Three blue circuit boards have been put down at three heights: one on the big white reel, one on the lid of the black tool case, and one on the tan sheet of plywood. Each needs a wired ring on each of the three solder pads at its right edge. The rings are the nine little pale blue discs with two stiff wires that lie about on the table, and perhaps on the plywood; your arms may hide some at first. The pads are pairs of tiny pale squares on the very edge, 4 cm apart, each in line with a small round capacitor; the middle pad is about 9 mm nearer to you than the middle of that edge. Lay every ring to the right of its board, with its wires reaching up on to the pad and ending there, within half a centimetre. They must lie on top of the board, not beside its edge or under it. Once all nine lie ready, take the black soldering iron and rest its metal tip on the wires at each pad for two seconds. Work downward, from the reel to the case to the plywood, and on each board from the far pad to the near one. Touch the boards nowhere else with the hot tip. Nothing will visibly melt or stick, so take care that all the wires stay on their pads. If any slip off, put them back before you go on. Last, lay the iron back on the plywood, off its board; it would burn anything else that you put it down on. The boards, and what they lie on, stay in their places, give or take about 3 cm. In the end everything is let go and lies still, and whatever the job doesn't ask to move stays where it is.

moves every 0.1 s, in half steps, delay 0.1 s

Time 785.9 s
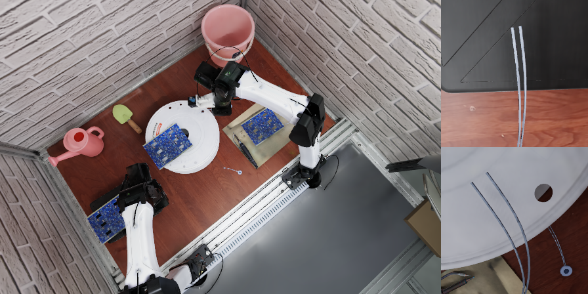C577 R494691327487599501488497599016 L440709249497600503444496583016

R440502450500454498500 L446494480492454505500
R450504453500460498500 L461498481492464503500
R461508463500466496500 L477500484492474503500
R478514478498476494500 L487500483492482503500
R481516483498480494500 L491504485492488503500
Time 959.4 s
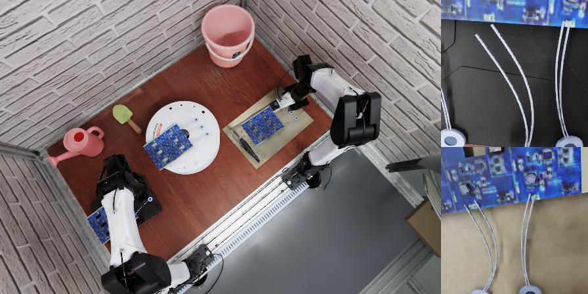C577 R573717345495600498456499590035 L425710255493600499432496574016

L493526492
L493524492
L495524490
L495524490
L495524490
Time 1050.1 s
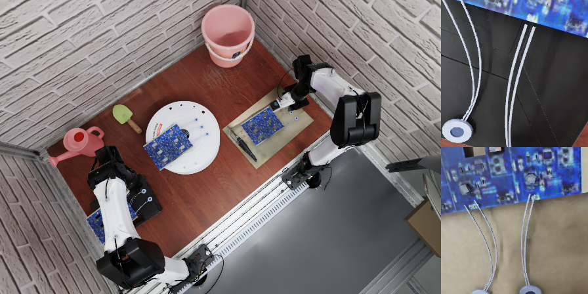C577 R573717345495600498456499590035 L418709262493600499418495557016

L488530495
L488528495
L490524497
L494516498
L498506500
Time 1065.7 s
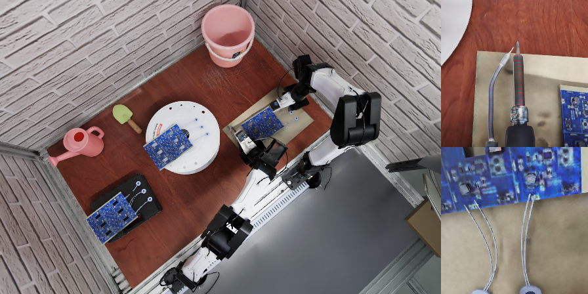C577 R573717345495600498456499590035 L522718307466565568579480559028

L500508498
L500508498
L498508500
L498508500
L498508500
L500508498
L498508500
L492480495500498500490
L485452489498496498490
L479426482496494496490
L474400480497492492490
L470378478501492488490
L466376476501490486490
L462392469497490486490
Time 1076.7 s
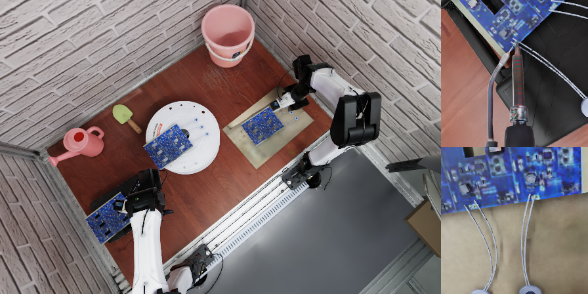C577 R573717345495600498456499590035 L435702234469593480505523597028

hold
hold
hold
hold
hold
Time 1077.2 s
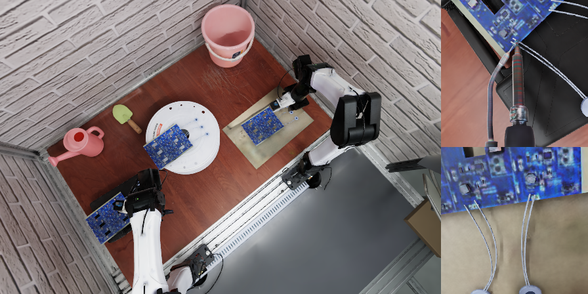C577 R573717345495600498456499590035 L435702234469593480505522597028

hold
hold
hold
hold
hold
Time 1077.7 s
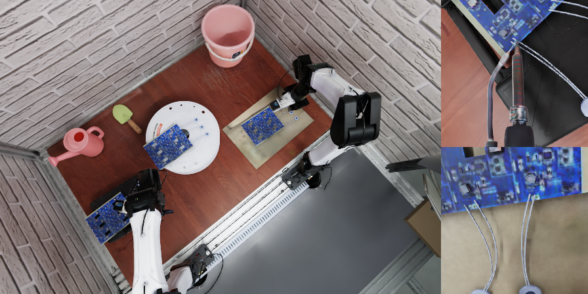C577 R573717345495600498456499590035 L435702234469593480505522597028

hold
hold
hold
L500502500
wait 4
L500504500498500500490
L500504500
L500504500
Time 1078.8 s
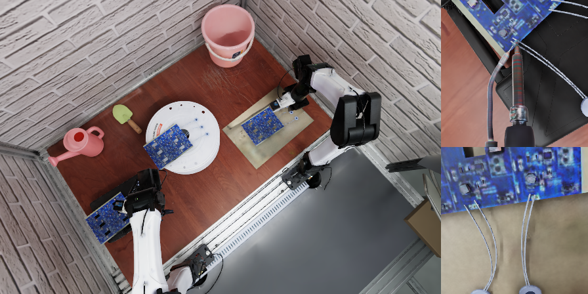C577 R573717345495600498456499590035 L435702234469593480505522597028

hold
hold
hold
hold
hold
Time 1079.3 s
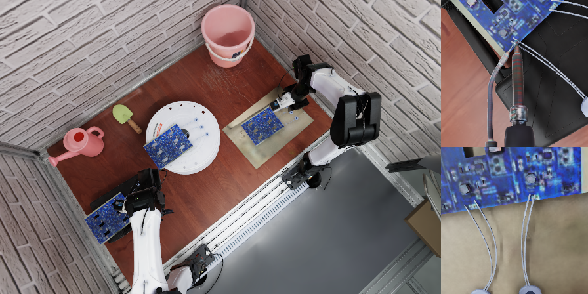C577 R573717345495600498456499590035 L435702234469593480505523597028

hold
hold
hold
hold
hold
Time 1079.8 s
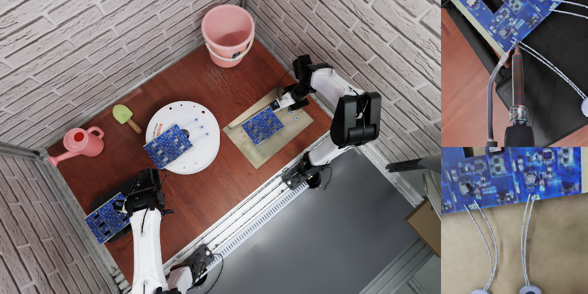C577 R573717345495600498456499590035 L435702234469593480505523597028

hold
hold
hold
hold
hold
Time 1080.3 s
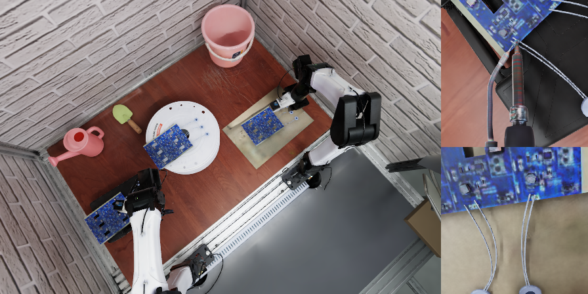C577 R573717345495600498456499590035 L435702234469593479505523597028

hold
hold
hold
hold
hold
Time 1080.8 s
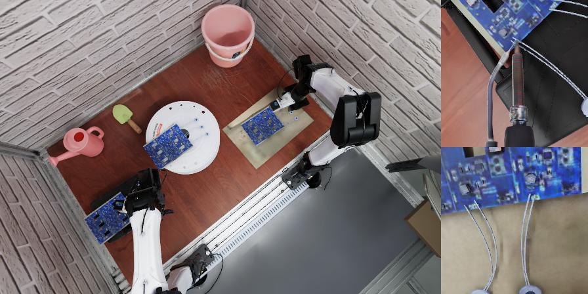C577 R573717345495600498456499590035 L435702234469593479505523597028

hold
hold
L500482500508500503490
L500462502519500507490
L500462502519500507490
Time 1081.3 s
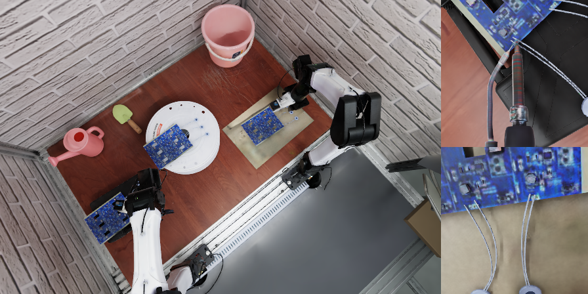C577 R573717345495600498456499590035 L435702234469593480504523597028

L502466502516502505490
L498476500511502507490
L496480500507502508490
L494480500507502510490
L494478500507504510490
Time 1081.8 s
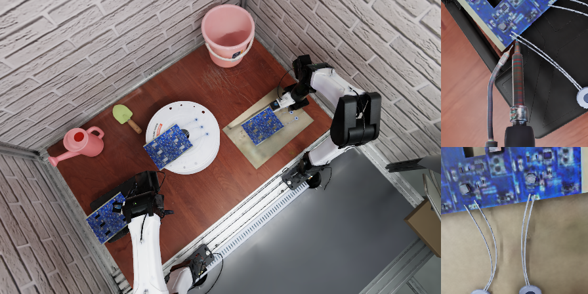C577 R573717345495600498456499590035 L436700234471595484504518598028

L494480500507504510490
L494484500505502508490
L494492500500502506490
L494498500
hold
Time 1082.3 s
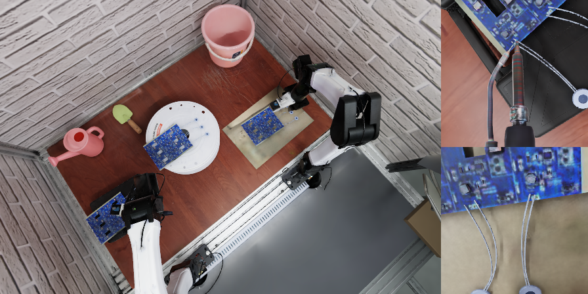C577 R573717345495600498456499590035 L435697234469594488504514599028

hold
hold
hold
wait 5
L497492520
L495482538
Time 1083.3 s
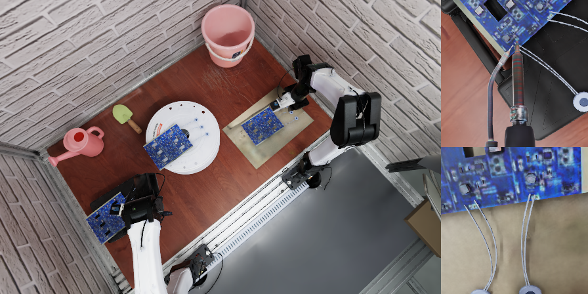C577 R573717345495600498456499590035 L435697234468594487504515599028

L490476557
L490474557
L493478547
L498486524
L499488518
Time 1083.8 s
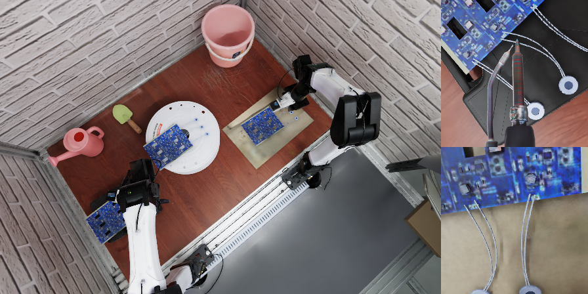C577 R573717345495600498456499590035 L432694245467594488504514599028

L501488516
L499486520
L499488520
L501488514
L501490514
